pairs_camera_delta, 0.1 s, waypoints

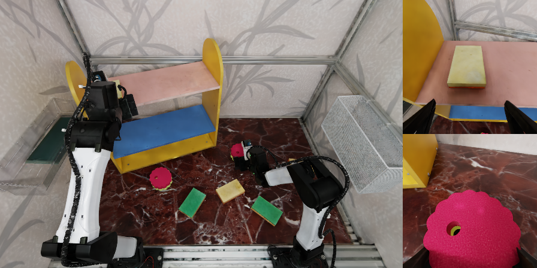R 211 116 1012, -22 -25 94, 96 -20 17, 83. L -292 -97 652, -33 -39 86, 93 -28 23, 93. Camera 879, 0 -64 -77

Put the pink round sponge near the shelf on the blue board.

R: position x=-50 y=-42 z=-82 rotation rx=+3.0 ry=-0.7 rz=+0.7 grip=-22 | L: position x=+30 y=+69 z=+20 rotation rx=+1.0 ry=-2.1 rz=-3.4 grip=+1
